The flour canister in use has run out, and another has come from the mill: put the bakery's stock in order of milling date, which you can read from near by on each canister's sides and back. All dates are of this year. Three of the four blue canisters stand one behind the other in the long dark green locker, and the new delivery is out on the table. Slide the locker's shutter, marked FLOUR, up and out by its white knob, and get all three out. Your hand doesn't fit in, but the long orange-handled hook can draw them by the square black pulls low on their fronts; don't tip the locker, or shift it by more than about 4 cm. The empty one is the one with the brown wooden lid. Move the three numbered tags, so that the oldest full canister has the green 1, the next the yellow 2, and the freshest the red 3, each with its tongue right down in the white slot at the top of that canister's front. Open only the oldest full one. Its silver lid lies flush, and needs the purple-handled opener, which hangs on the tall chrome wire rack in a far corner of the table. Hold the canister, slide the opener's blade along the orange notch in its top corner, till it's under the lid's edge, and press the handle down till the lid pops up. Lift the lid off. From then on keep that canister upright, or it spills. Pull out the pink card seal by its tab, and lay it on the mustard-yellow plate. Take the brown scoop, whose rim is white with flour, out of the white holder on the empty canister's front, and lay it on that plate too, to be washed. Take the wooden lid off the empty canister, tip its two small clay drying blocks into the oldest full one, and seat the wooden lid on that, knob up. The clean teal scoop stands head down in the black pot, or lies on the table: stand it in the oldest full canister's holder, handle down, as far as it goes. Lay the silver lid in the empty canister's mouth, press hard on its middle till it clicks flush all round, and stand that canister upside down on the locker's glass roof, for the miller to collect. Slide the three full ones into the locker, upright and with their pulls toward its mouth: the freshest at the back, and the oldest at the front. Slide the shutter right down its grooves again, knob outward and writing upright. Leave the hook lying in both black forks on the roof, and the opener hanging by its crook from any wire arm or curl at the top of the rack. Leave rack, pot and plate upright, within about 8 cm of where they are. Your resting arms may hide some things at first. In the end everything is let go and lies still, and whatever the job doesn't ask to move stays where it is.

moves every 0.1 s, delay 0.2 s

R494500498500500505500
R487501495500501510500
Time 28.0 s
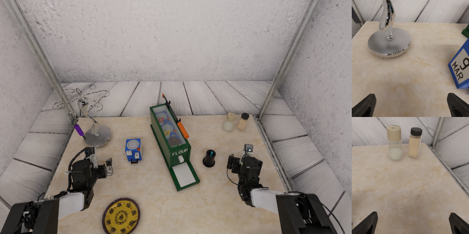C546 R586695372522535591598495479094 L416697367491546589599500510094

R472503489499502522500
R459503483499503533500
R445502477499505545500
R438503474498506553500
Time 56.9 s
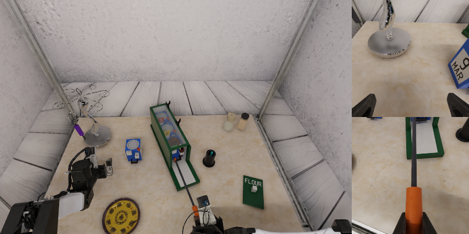C546 R528691304469566568594510533020 L416697367491546589599500510094

R510503503502501496490
R507501502501500497490
R504500501
R502500500
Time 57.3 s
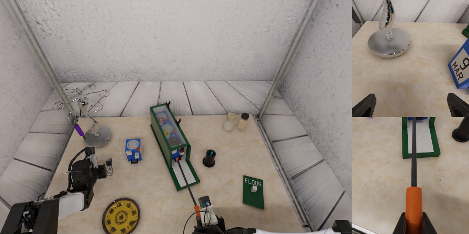C546 R530692305472566570594506533020 L416697367491546589599500510094

hold
hold
hold
hold
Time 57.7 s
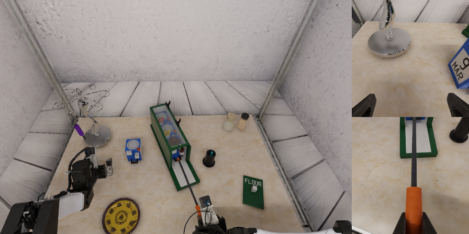C546 R531692306473566570594504533020 L416697367491546589599500510094

R497501503501500501490
R495502506
R491503510503500503490
R488504514504500504490
R487504515504499504490
R486503516505499505490
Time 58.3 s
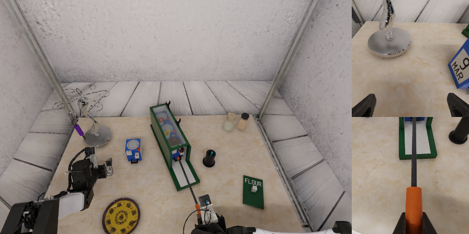C546 R531693308473565571595504532020 L416697367491546589599500510094

R487502513504499505490
R489502511503500504490
R492501507502500503490
R495501504501500502490
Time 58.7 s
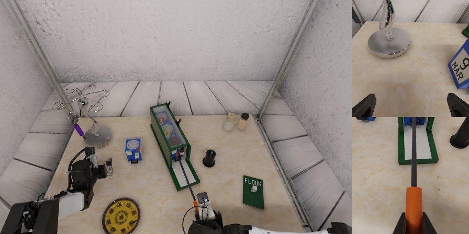C546 R529695312473562573595504532020 L416697367491546589599500510094

R497501501
R498502501
R497504502
R495506502500501503490
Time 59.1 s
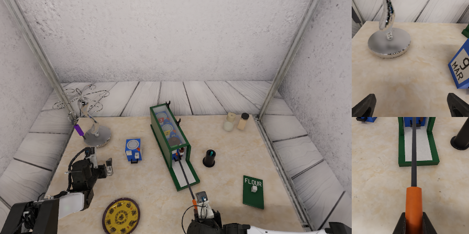C546 R529696312473562574595504532020 L416697367491546589599500510094

R493510502500501504490
R492513502501501505490
R491514503501501506490
R489513503501501508490
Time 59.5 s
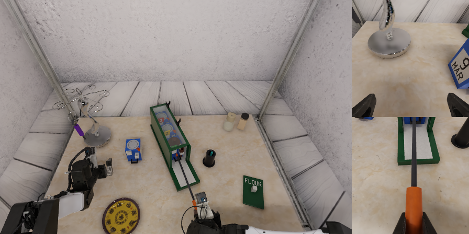C546 R529699312473562574595503532020 L416697367491546589599500510094

R492511502500501505490
R497511501500501503490
R498507501
R498504500
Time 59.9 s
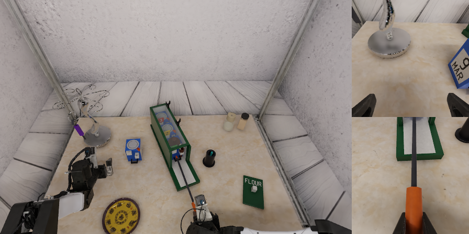C546 R529704312473562574595503532020 L416697367491546589599500510094

R496500501500501503490
R495499501500501503490
R496499501500501503490
R495499501500501503490
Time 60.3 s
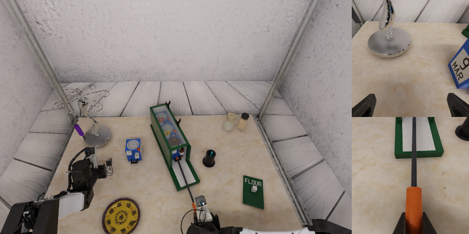C546 R529705312474562574595502532020 L416697367491546589599500510094

R496499501500500503490
R496499501
R498499500
hold
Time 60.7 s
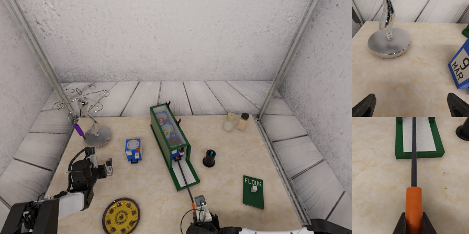C546 R528705313473561574595504532020 L416697367491546589599500510094

hold
hold
R502500497498501500490 L506499498498503504500
R504499494497502499490 L513498496496507508500
R505498491497502498490 L526497489490515518500
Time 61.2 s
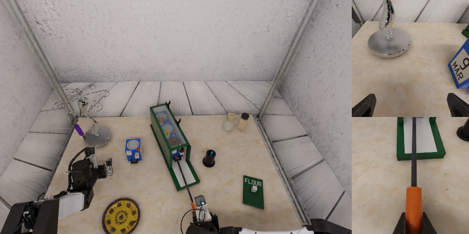C546 R528705313472561574595505532020 L416697367491546588599500510094

R505496490496502498490 L538494484486523527500
R503494489496501498490 L547488480482531537500
R504494489496501498490 L550489475479535543500
R504494488496501498490 L551489472478537546500
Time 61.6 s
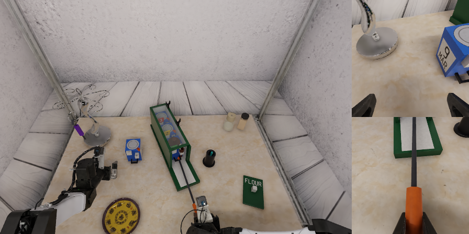C546 R529704311475563573596505528020 L428694365499553585597519489094

R504494487496501498490 L549491469477537547500
R504494487496501497490 L546491470479536547500
R505494487496501497490 L544489472481537547500
R506494487496501496490 L543493474483538546500
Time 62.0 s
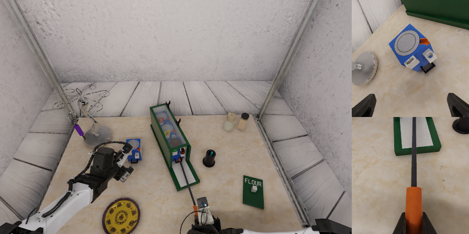C546 R530702308475565572596506527020 L449684361507566575570550449094

R506494487496502496490 L542497476484539546500
R506493487496502497490 L542499477486540545500
R506493487496502497490 L542499479488540545500
R507494487496501496490 L542501480489542543500
